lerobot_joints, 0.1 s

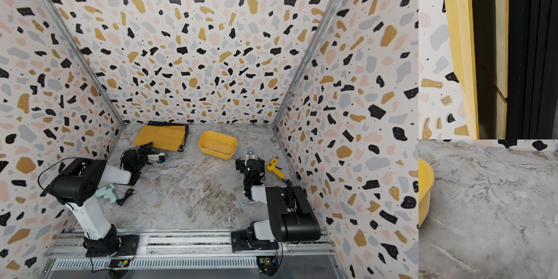R joints 0 85 19 43 14 -5, 369 -342 98, 90 -23 -37, -17 -97 19, 94. L joints -8 112 38 57 5 92, 468 223 81, 94 -21 -28, -28 6 -96, 67. Camera -62 -91 791, 64 -3 -77, -3 -100 2
{"right_j1.pos": 0.4, "right_j2.pos": 85.0, "right_j3.pos": 18.7, "right_j4.pos": 43.1, "right_j5.pos": 14.2, "right_j6.pos": -5.0, "right_grip.pos": 99, "left_j1.pos": -8.1, "left_j2.pos": 112.2, "left_j3.pos": 37.5, "left_j4.pos": 57.1, "left_j5.pos": 5.0, "left_j6.pos": 91.9, "left_grip.pos": 70}

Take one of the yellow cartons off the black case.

{"right_j1.pos": 0.4, "right_j2.pos": 85.0, "right_j3.pos": 18.7, "right_j4.pos": 43.1, "right_j5.pos": 14.2, "right_j6.pos": -5.0, "right_grip.pos": 99, "left_j1.pos": -8.3, "left_j2.pos": 112.6, "left_j3.pos": 38.2, "left_j4.pos": 57.4, "left_j5.pos": 5.0, "left_j6.pos": 91.8, "left_grip.pos": 69}
